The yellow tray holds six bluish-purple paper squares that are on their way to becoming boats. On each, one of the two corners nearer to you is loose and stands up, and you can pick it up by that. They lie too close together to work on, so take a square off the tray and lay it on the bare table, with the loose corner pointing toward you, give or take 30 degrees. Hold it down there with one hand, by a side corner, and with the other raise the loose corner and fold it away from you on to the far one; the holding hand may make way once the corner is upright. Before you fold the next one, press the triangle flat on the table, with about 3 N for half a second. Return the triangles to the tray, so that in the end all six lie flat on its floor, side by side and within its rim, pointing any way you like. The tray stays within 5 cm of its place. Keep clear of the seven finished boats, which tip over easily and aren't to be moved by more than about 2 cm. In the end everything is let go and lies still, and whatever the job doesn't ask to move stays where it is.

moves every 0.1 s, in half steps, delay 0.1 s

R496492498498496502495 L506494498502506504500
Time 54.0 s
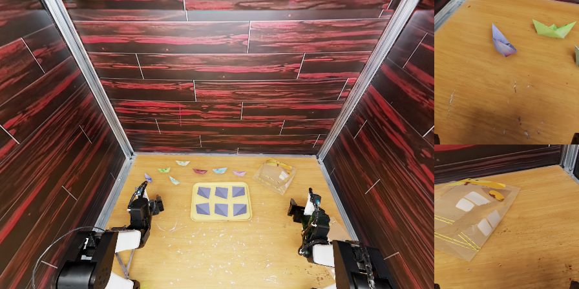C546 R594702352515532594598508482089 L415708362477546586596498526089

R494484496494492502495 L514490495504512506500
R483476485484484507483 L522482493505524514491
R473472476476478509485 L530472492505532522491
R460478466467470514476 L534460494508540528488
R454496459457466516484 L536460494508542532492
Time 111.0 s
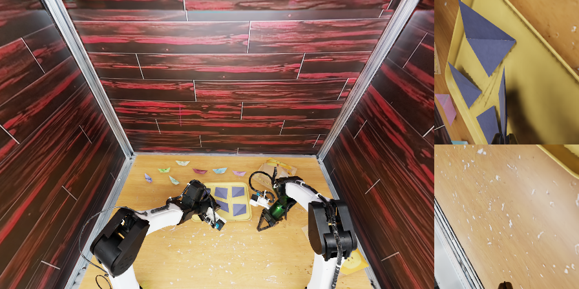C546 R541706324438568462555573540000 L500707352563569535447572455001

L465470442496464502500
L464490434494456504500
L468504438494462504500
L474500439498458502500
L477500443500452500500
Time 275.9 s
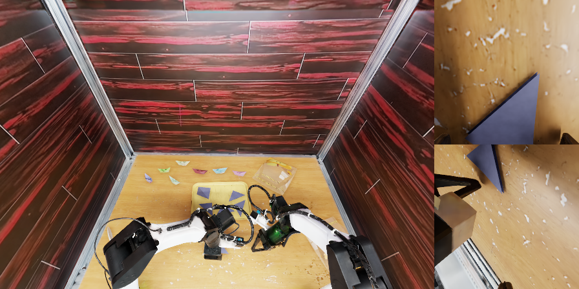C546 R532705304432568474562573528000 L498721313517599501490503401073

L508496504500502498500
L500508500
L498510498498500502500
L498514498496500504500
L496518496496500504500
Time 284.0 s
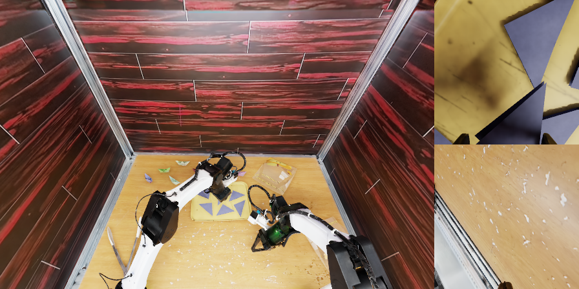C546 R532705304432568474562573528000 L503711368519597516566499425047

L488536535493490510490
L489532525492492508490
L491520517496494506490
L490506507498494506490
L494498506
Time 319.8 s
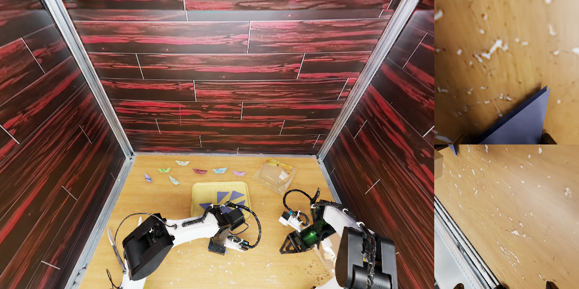C546 R562705303431569478564572527056 L499722315501600502475502403047

L498482500
L496492496
L494500494
L494504494
L494502494
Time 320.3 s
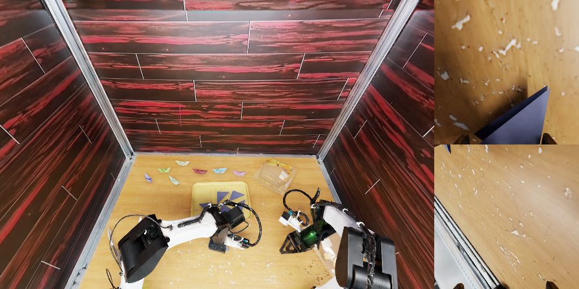C546 R562705303431569478564572527056 L500719316503600505475506403047

L496502494
L496502494
L498502496
hold
hold
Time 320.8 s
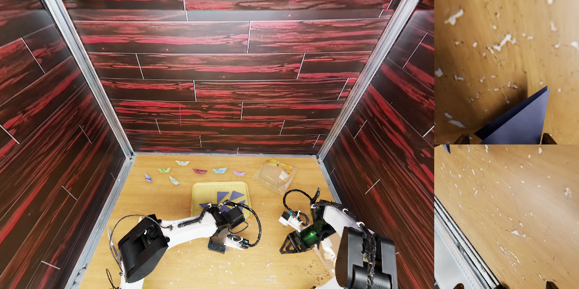C546 R562705303431569478564572527056 L499719316502600504475505403047

hold
L500490506
L497478514500502500490
L494450536502506498490
L493426558504510498490
L486438579502512498490
L481460585500514502490
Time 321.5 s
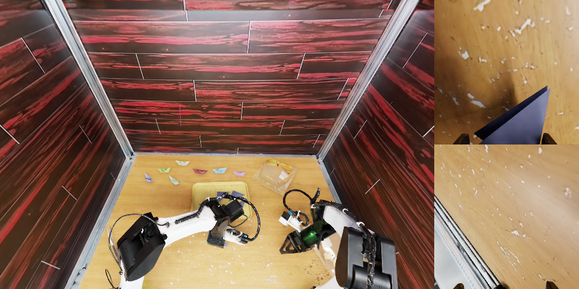C546 R562705303431569478564572527056 L499712322503600505474506404047

L478490565496514506490
L478512563494516508490
L480522565494516508490
L482518573496516504490
L483512583498514502490
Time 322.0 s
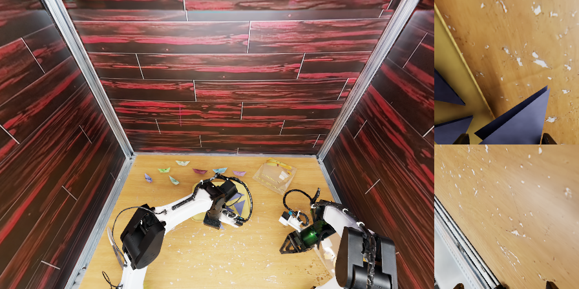C546 R562705303431569478564572527056 L495708337502600506469507405047

L483510585498516500490
L486512579498516500490
L484516579496516500490
L484518577494516502490
L486518575494516500490
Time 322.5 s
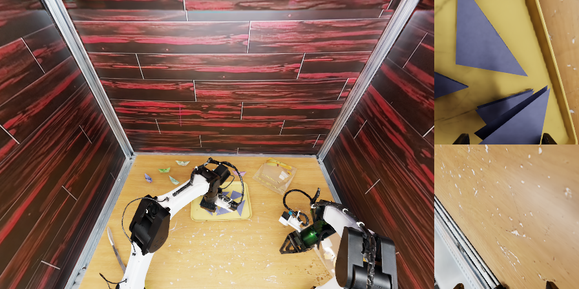C546 R562705303431569478564572527056 L492708355502600509463509408047

L482526573492514502490
L480534571490514503490
L483536559490512503490
L482550543486510503490
L484554527482508505490
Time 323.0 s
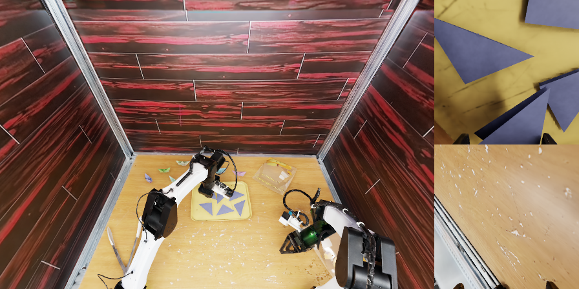C546 R562705303431569478564572527056 L489710372502600510458510410047

L489552519482506503490
L490538509486504503490
L492520496488504501490
L496510494492502498490
L500510498494502498490
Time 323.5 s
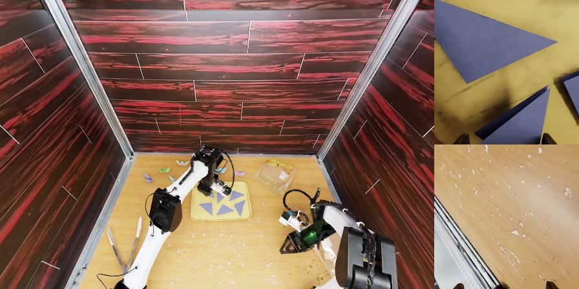C546 R562705303431569478564572527056 L488714376500600505456505411047

L498518496492502498490
L498518496494500498490
L498520498494500498490
L498522498494500498490
L498530496492500500490
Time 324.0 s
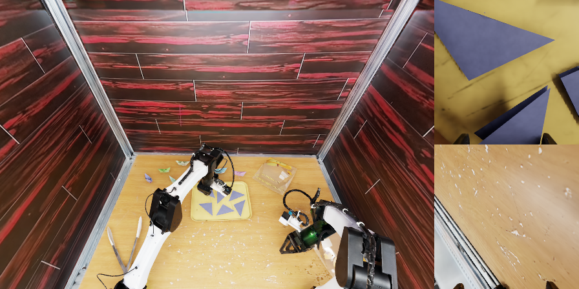C546 R562705303431569478564572527056 L488713376500600505455505411047

L498536496492500500490
L498534496492500502490
L500524496
L500520498496500500490
L500516498496500500490
